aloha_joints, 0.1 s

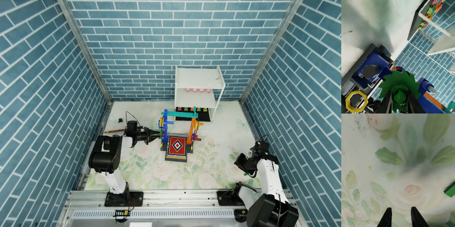R joints -27 55 34 -58 -14 16, 161 -343 63, 26 13 -96, -63 -73 -27, 28. L joints -4 102 42 19 60 -88, 359 133 84, 32 -89 -33, 63 -6 77, 22. Camera -122 58 892, 63 -1 -78, -1 -100 0
[-0.070, 1.788, 0.736, 0.335, 1.039, -1.542, 0.24, -0.478, 0.952, 0.585, -1.020, -0.237, 0.273, 0.30]

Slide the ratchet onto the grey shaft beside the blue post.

[-0.071, 1.788, 0.736, 0.335, 1.039, -1.542, 0.39, -0.560, 0.998, 0.643, -1.086, -0.129, 0.389, 0.29]
